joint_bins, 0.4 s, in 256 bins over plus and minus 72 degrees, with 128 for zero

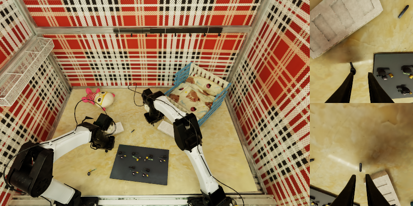R joints 31 142 127 -69 0 1, 432 -47 39, 9 5 -100, 49 -87 0, 21. L joints -22 89 52 -42 1 -14, 272 194 50, 17 -8 -98, -14 -99 6, 31. Camera -118 -56 885, 64 0 -77, 0 -100 0

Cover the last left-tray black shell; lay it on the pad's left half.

128 128 128 128 128 128 60 129 133 132 123 131 122 87
